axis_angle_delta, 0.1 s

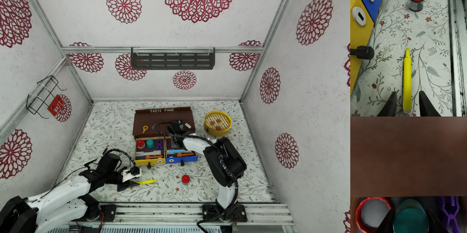R 368 -103 58, 54 3 -84, 6 -100 0, 39. L 137 118 53, 11 -70 -71, -99 -16 0, 30. Camera -139 -87 894, 64 1 -77, 0 -100 -1

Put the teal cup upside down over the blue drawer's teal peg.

right position: -0.4 -0.1 -0.2; rotation: -0.05 0.79 0.62 0.9; gripper: 5.4
left position: 0.0 0.0 0.0; rotation: 0.43 -0.31 -0.85 0.1; gripper: 3.0
